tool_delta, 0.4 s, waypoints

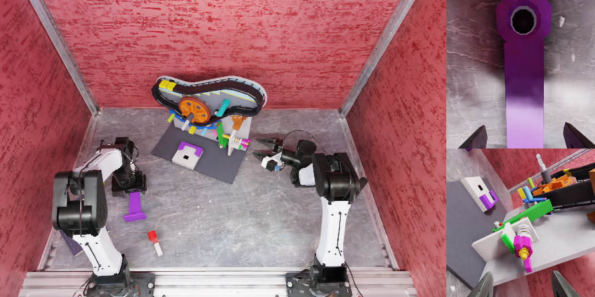R 156 854 598, -93 1 37, 16 -89 42, 55. L -304 928 434, 1 100 -6, 98 0 22, 71. Camera 962, 2 82 57, 100 -3 0

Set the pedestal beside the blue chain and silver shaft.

R500500500500500500499 L503503514500502501501
